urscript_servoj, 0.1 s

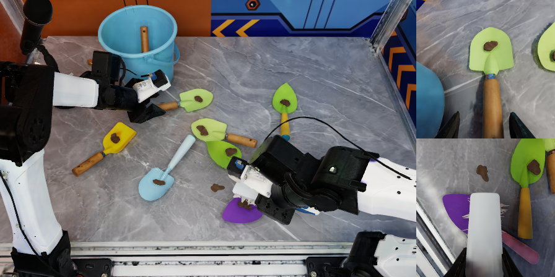R joints 57 63 39 -46 6 -8, 144 -120 94, 29 23 -93, 87 -46 16, 32. L joints -9 118 65 -2 34 53, 446 140 36, 40 -62 -67, -91 -37 -20, 55. Camera -116 4 720, 55 -1 -84, -1 -100 0
servoj([0.9935, 1.0977, 0.6775, -0.7949, 0.1119, -0.1442]) # right
rq_move(167) # right
servoj([-0.1510, 2.0516, 1.1428, -0.0297, 0.5973, 0.9217]) # left
rq_move(103) # left

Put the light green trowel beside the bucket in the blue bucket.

rq_move(255) # right
servoj([-0.1570, 2.0694, 1.1248, -0.0136, 0.5834, 0.9121]) # left
rq_move(102) # left
